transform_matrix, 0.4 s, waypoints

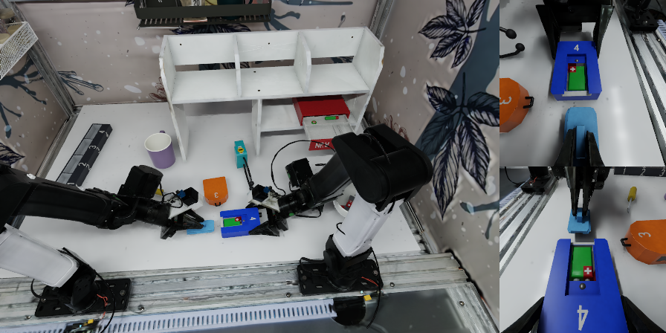R 169 -103 21, -4 89 -46, 100 5 0, 70. L 158 42 42, 0 -81 -58, -100 -2 3, 8. Camera -227 -69 712, 65 -5 -76, -8 -100 -1
right matrix: -0.021 0.999 -0.043 0.169 0.462 0.048 0.886 -0.103 0.887 -0.001 -0.463 0.021; gripper: 0.070
left matrix: 0.035 -0.999 -0.001 0.158 -0.584 -0.019 -0.811 0.042 0.811 0.029 -0.584 0.042; gripper: 0.008

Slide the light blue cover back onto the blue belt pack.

right matrix: -0.020 0.999 -0.043 0.168 0.462 0.047 0.886 -0.103 0.887 -0.002 -0.462 0.022; gripper: 0.029
left matrix: 0.032 -0.999 0.027 0.163 -0.581 -0.040 -0.813 0.036 0.813 0.010 -0.582 0.044; gripper: 0.000
